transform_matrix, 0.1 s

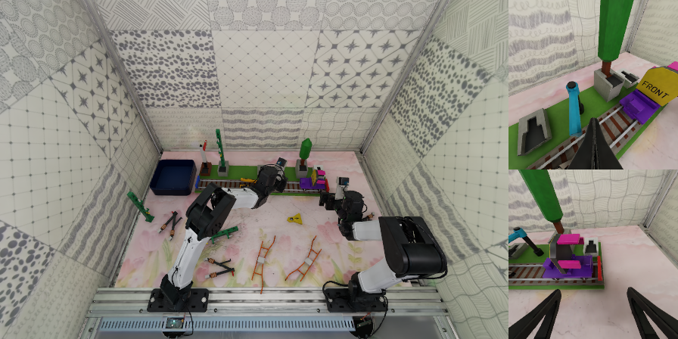R 394 -297 97, 92 2 -39, 0 -100 -5, 92. L 488 -89 101, 76 -54 -36, -57 -82 0, 0. Camera -135 44 878, 64 0 -76, 0 -100 0
right matrix: 0.390 0.003 0.921 0.394 -0.046 -0.999 0.022 -0.297 0.920 -0.051 -0.389 0.097; gripper: 0.092
left matrix: 0.299 -0.574 0.762 0.488 -0.207 -0.819 -0.535 -0.089 0.932 0.003 -0.364 0.101; gripper: 0.000

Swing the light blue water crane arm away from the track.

left matrix: 0.293 -0.589 0.753 0.497 -0.217 -0.808 -0.548 -0.099 0.931 -0.003 -0.364 0.096
